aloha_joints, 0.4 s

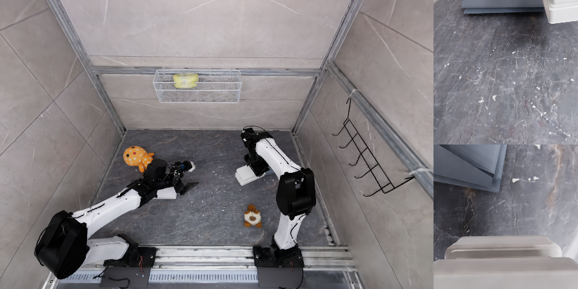R joints 17 105 91 -73 14 80, 350 -243 136, 11 -22 -97, -90 -44 0, 65. L joints -29 72 37 3 25 25, 290 63 171, 47 -75 -46, -88 -46 -15, 78. Camera -141 -40 894, 65 -1 -76, 0 -100 1
[-0.498, 1.249, 0.651, 0.059, 0.440, 0.433, 0.86, 0.298, 1.839, 1.581, -1.267, 0.252, 1.395, 0.71]

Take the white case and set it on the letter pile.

[-0.512, 1.153, 0.422, 0.276, 0.408, 0.230, 0.97, 0.432, 1.944, 1.754, -1.365, 0.304, 1.505, 0.27]
